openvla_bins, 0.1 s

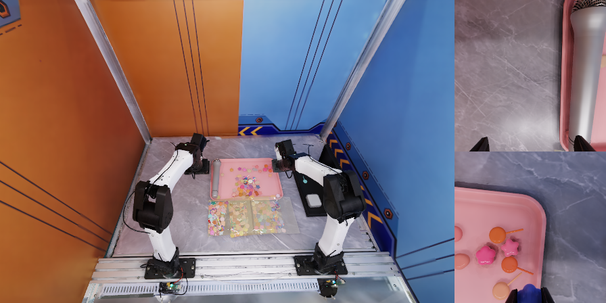R 271 81 1006, -3 16 99, 99 -10 5, 17. L -139 98 921, 1 40 92, 100 -1 0, 65. Camera 887, -2 -66 -75

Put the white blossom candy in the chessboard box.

138 133 124 129 129 127 36 128 128 128 128 128 128 184
